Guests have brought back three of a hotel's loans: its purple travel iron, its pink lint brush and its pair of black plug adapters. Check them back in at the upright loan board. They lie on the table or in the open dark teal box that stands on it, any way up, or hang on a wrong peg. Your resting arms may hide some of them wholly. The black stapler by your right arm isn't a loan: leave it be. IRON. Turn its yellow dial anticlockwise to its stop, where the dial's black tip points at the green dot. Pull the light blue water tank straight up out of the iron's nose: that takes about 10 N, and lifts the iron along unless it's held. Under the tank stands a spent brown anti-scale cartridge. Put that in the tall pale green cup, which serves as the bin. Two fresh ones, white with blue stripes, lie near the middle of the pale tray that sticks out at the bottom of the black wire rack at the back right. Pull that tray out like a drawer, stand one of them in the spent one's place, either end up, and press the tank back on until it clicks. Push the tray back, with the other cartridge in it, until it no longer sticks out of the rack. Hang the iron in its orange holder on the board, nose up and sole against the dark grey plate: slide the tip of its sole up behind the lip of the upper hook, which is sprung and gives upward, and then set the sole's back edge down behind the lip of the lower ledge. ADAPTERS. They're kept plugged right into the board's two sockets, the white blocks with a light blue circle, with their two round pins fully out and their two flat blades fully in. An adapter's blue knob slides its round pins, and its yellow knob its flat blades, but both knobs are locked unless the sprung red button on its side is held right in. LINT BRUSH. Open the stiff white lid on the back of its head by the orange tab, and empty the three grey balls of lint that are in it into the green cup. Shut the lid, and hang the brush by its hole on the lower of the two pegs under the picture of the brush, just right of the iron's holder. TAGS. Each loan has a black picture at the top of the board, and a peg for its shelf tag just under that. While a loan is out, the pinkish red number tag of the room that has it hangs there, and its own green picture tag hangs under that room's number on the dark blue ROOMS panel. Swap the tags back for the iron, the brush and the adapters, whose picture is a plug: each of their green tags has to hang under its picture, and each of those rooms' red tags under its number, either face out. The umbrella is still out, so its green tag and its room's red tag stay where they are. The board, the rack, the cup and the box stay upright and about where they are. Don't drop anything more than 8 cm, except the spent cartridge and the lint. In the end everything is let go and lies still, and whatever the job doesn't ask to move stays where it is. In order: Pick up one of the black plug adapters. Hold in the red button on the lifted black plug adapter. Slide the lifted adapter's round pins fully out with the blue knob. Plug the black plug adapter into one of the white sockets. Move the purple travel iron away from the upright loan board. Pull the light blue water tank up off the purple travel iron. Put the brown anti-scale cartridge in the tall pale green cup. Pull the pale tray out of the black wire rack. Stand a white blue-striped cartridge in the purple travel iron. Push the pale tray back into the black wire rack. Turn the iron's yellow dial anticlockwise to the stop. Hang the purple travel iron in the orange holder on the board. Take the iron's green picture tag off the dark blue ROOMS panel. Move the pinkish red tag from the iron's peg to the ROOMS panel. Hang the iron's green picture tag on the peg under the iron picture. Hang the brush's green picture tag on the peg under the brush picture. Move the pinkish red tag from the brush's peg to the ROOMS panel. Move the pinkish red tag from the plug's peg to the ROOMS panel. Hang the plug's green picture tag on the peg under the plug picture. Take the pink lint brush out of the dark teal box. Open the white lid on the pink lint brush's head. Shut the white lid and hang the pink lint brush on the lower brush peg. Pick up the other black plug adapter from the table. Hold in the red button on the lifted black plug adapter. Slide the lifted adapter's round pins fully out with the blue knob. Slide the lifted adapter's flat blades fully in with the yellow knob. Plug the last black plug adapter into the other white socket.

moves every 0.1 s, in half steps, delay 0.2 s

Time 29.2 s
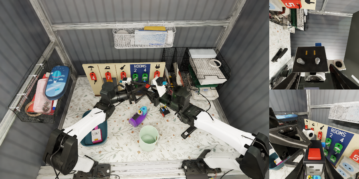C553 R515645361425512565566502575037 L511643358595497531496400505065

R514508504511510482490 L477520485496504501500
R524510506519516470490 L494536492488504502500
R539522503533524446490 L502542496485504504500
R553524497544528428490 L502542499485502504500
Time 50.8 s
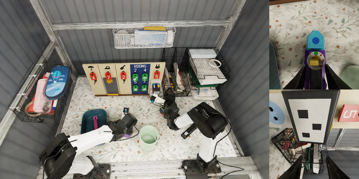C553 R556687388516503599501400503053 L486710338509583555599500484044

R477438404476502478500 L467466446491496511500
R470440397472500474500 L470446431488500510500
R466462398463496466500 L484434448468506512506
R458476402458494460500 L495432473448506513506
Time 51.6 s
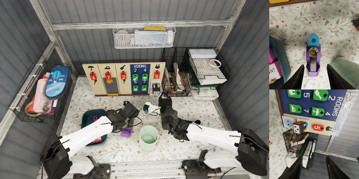C553 R537663358501519598484403519053 L487694341505593535599500486055

R423548416441464427500 L492520531436506508505
R412572418437456420500 L494538518454506505500
R409594427440454417500 L489548483469506503500
R413600435443454417500 L491546474479504503500
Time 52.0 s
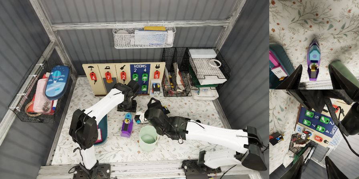C553 R520662346489543590455417534049 L488696356501600510599500488062

R430596449454458424500 L491528471483504501500
R441586458462462430500 L489518475486502502500
R455584465468464435500 L492510478487502500500
R457582468470466437500 L490508479488500502500
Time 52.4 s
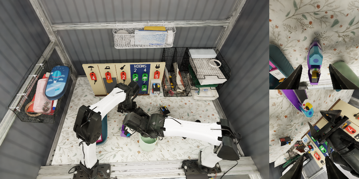C553 R503675338489566575425445537049 L488701355500600504599500486062

R460586471471466435500 L489508478487500503500
R464588473473466434500 L489508478487500503500
R467590473476466434500 L491508477486500502500
R470590473476466434500 L489508478487500503500
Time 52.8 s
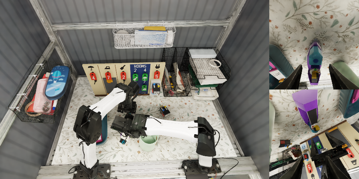C553 R492686335495576565409469529049 L488701355501600504599500486062

R473574478480474446500 L492508481488500502500
R479562484485480458500 L494506487491502502500
R501538489490488467500 L498504491
R516524491494492474500 L497502497
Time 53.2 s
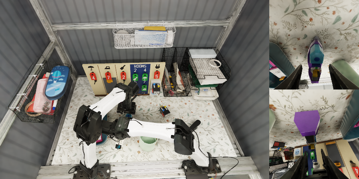C553 R481697333501581558402488518049 L487702353500600500599500486062

R526516494496494477500
R526514494496496480500
R525514495496496480500
R525514495496496480500
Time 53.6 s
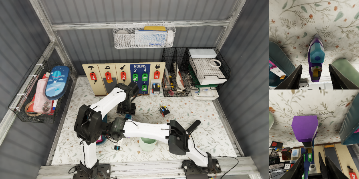C553 R480698332502582558402491517049 L487702352499600498599500485062

R522514495496496483500
R516512497497498487500
R512508498498498491500
R504504499
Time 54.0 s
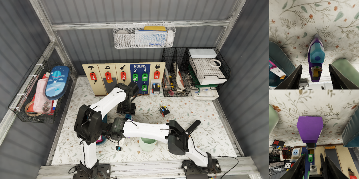C553 R483700332507582556401498515049 L487702352499600498599500485062

hold
hold
hold
R498506501504504505500 L510502502506504498500
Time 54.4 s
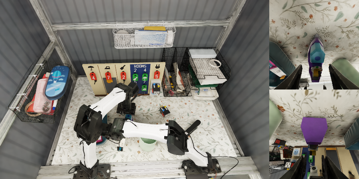C553 R484700332509582556401501514049 L487702352499600498599500485062

R498510504506506508500 L517508504509510498500
R497528515506506508500 L519526507510510497500
R499540527505504506500 L521538509510508494500
R501542538507504505500 L518546509509506495500
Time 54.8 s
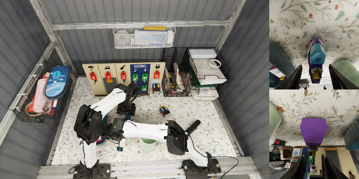C553 R484702332509582556401501515049 L487705352499600498599500484062

R504544544507504505500 L516548507507504496500
R508536540505504503500 L515536508506504498500
R509530532506504500500 L512532505
R504518520504502499487 L511520504503504500492
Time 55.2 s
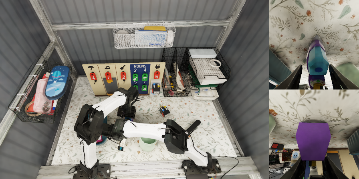C553 R485709335509582556401500516049 L487712351500600499599500483062

R504512515504502499487 L508510501503504500492
R505508512504502499485 L510504502503502500488
R505504512504502502492 L510502502503502500493
R505504512 L508502501
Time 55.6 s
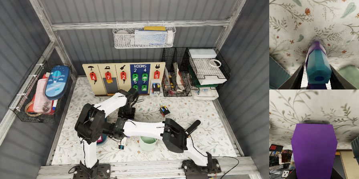C553 R485710336509582556401500516033 L487714351500600499598500482051

R505504512 L507502502
R505500509 L507502502
R502496509 L507502502
R501496504503500500470 L504502502501502502460
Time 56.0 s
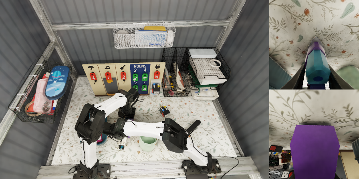C553 R485712337510582557401500517029 L487714351500600499598500482048

R501494502503500500470 L501502502501500502460
R500494500501500502477 L500500503500500500460
R500494500501500502477 L501500502500500500460
R500494500501500502477 L501500502500500500460
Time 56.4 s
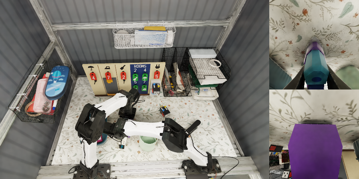C553 R486712338510581557401500517024 L488714351500600499598500481042

R500494500
R498496501 L500500500
L500494500
R498500501 L499490498
L497482497
R500500500 L496476495498500501490
L495464494
L495450491497500503490
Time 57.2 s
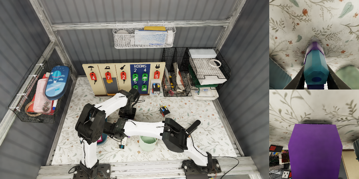C553 R486712338510581557401500517024 L488714351500600499598500481042

L494430490
L494414487
R499506493494500500490 L497408487497500500490
R499502496 L501414492502500496490
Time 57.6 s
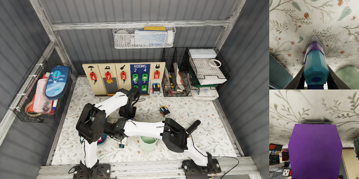C553 R486711338510580559401499517024 L488710352498600499598502481042

R499502496 L498438491
R499502496 L494454487
R499502496 L494462487
R499500496 L498462491
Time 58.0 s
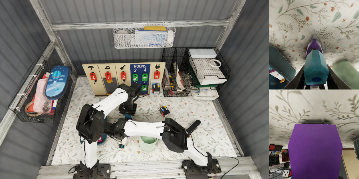C553 R486711339510580559402499517024 L488704352498600499598502481042

L499462493503500495490
L499462493503500495490
L502464496505500493490
L502476496503500495490
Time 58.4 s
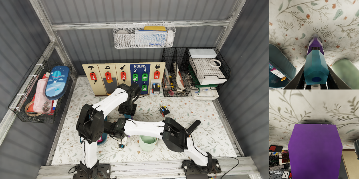C553 R486712338510581557402500517024 L488703352497600498598502481042

L502490499
hold
L502506499
L501506502
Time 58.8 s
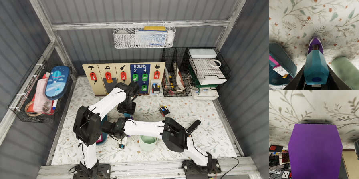C553 R486712338510582557402500517024 L488699351499600501598501481042

L501506502
L501506502
L500506503
L500506503
L501506502
L501506502
L500506503
R498498501501500502523 L485492497497494503490
R498498501501500502523 L469478492494490502490
R501500502500500500520 L447452493494484502490
R504504499 L424430497496476501490
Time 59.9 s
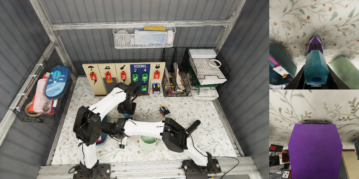C553 R486711338510581558402500517044 L487698351499600500598501481042

R511492488496502495500 L393430504500464497490
R513480478495502494500 L370434505505458496490
R511460457492502494500 L354458501505452496490
R511448438489502493500 L347486493500452497490
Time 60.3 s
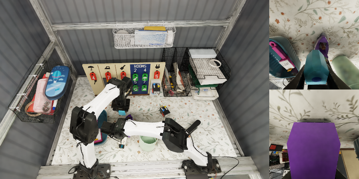C553 R485710338510581558402499518045 L474691355501600500600499497042

R516442447468512506500 L378504486494462500490
R523444462449522517500 L413504487496472501490
R532454494431534530494 L460498490500488500490
R540458519420542539494 L486496486
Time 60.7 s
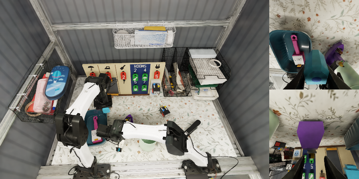C553 R482701330507585552402496520045 L451689356501600499597499523042

R539462530418544546493 L493494485
R530462527417542550500 L497492487
R519470523418540554494 L497492487
R510476521417538557500 L497492487
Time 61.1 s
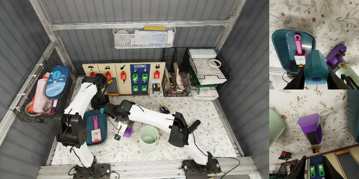C553 R489696341498598522412488546037 L450690355501600499597499524042

R508488522419538556495 L498492491
R502494527423536558500 L497496497
R499508533429536555500
R496528538432534553500
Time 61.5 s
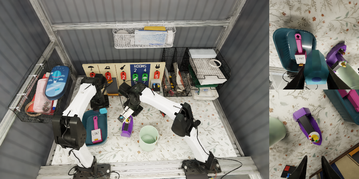C553 R494695351476597492429488569031 L450688354501600500597499524042

R484558521443526541500
R475576505454518529500
R470570481467508517500
R467554465476502512500
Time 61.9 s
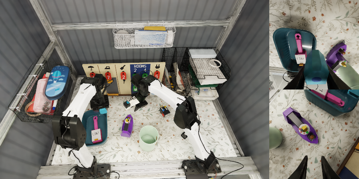C553 R497701360457587477444494583031 L450688354501600500597499523042

R476530468482500510500
R481516474485500510500
R487506482488500510500
R493506485487500509500
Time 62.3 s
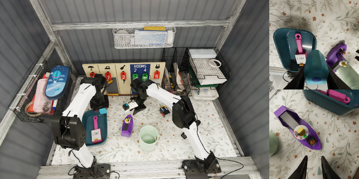C553 R494707357456586474444497583031 L450688354501600500597499524042

R496506483485500507500
R496506483485500507500
R497506484487500506500
R498506488490500506500
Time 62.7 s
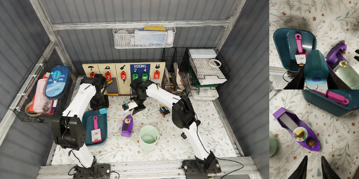C553 R493707357455585473445497583031 L450688354501600500597499524042

R498502494494500505500
R497502497
hold
hold
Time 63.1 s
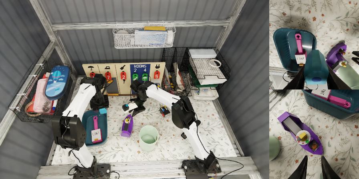C553 R492707354453582469444499583031 L450688354501600500597499524042

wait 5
R493514501
R482526500504500502500
R474544491
R471556485502498499500
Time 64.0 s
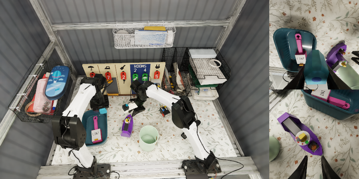C553 R492708355452582469445499583031 L450688354501600500597499524042

R472546482
R476534484503496497500
R487516490
R492506496
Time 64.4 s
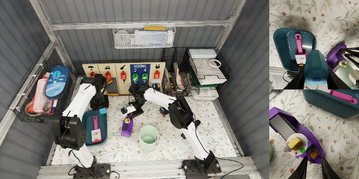C553 R489716352453582467444500583031 L450688354501600500597499524042

R496504498503500497490
R497504497503500497490
R497502497503500497495
hold
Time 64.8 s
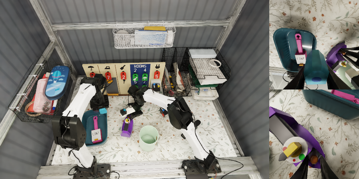C553 R488717352452582468444500583021 L450688354501600500597499524042

hold
hold
R500496500502498499479
R501496502500500500479
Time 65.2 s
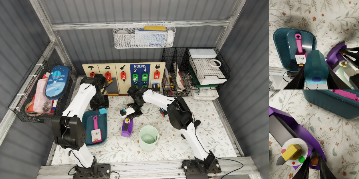C553 R488717351453583468444500583021 L450688354501600500597499524042

R500496503500500500486
R500496503500500500486
R500496503500500500486
R503496500
R503496497
R506482495496500498490
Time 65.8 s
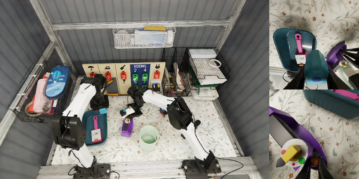C553 R488717351454583469444500583015 L450689354501600500597499524042

R509468492
R509442492495498497490
R509424492
R521412490
R534414484497498500490
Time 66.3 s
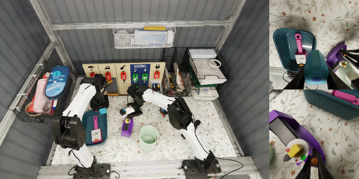C553 R488712352454583468444501583015 L450689354501600500597499524042

R550414479
R555398482
R563388481
R570392474498498501490
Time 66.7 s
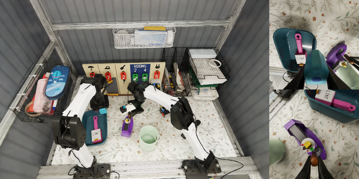C553 R492702350456583467443503582015 L450689354501600500597499524042

R580386461
R588378449
R590370439498498501490
R588368430501500504490
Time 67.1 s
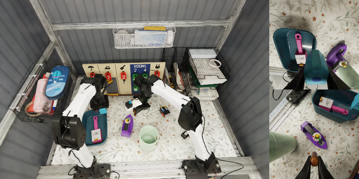C553 R502687347456583467444503583015 L450689354501600500597499524042

R573394407502502506490
R557422391504504507490
R530470375502504506490
R499502372506504510490
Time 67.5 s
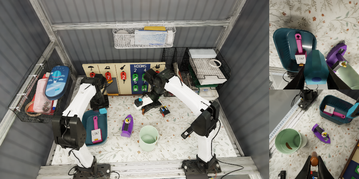C553 R515669335454583469445500583015 L450689354501600500597499524042

R486542404505502509490
R486568444505502509490
R490566482505504506490
R496558498503504503490
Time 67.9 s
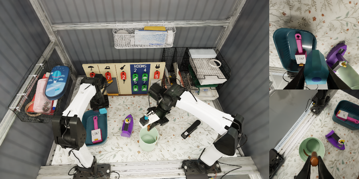C553 R517674314455583466442502581015 L450689354501600500597499524042

R493524504505502506490
R493504504506500508490
R493494504506500508490
R497494500505500506490
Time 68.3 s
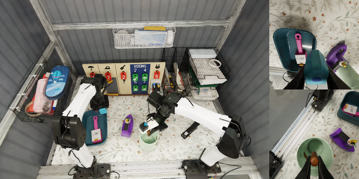C553 R517682314456583467443503582015 L450689354501600500597499524042

R499494498502500506490
R500494497
R499494498
R499494498
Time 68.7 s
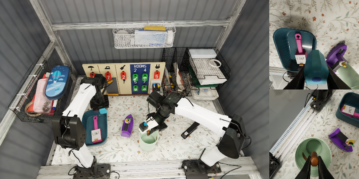C553 R517682314455583467443502582015 L450689354501600500597499524042

R499496498
hold
hold
hold
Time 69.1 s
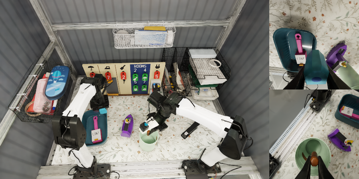C553 R517682314454583469443500582015 L450689354501600500597499524042

hold
R499498498498500501520
R499498498500500500520
R499498498500500500517
hold
R502500499
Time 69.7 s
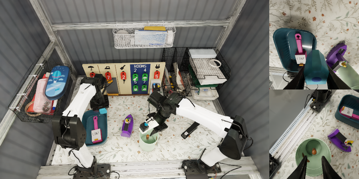C553 R517682314454583468443500582033 L450689354501600500597499524042

R505500496499500498500
R506484495496504495500
R507470496495506494500
R537460521492538488500
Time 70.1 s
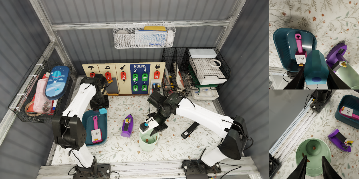C553 R517681314454583468444500583033 L450689354501600500597499524042

R563456546489566483500
R600476568485594479500
R619496578482610476500
R627520576476614475500
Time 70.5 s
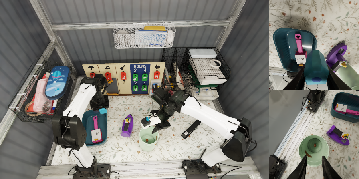C553 R523674319448583477466505594033 L450689354501600500597499524042

R624530575473616478500
R621530578474618482505
R620528579477618485505
R618526583481620490505
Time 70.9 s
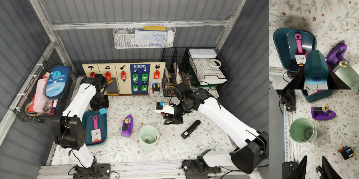C553 R544677330448586497526519595035 L450689354501600500597499524042

R619526585483620496500
R619528585484620500500
R621526586487622503500
R619526588491622505500
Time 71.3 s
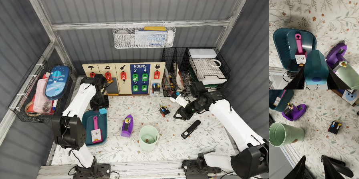C553 R562680341454587517575528560040 L450689354501600500597499524042

R622526588492622506500
R626524590495624510500
R629524593498626513500
R632530593500626516506
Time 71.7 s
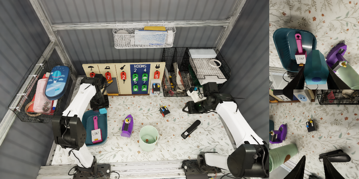C553 R580684351466587535594535504040 L450689354501600500597499524042

R633536592501626517506
R637534593506626519500
R640532594510628518500
R643532594514628520500
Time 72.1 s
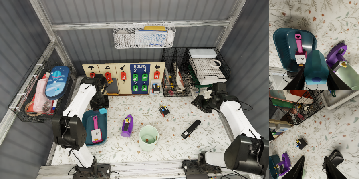C553 R597689362482586548574543449045 L450689354501600500597499524042

R646532591517628520500
R642534589518620519500
R638534588520612514500
R612530583520580504500
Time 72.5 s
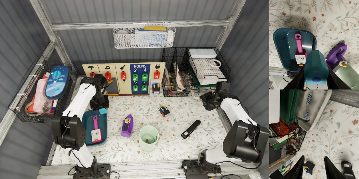C553 R614697373501585553527551418045 L450689354501600500597499524042

R589526577517552496500
R565526561511528491500
R550528549507516489500
R543516535505512488500
